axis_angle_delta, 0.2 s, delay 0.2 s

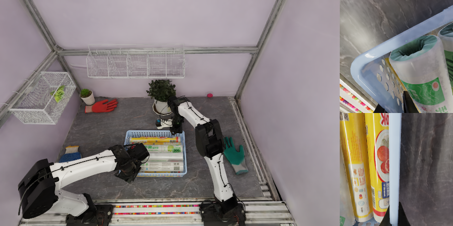R 402 -86 62, -9 19 -98, 100 0 -9, 5. L 158 115 72, 8 -1 -100, 89 -45 8, 22. Camera -114 -61 879, 63 -1 -77, -1 -100 0

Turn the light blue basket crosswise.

right position: 0.3 0.2 0.3; rotation: 0.44 -0.52 0.74 1.9; gripper: 2.2
left position: -0.4 0.4 -0.4; rotation: 0.68 0.66 -0.33 1.7; gripper: 3.2
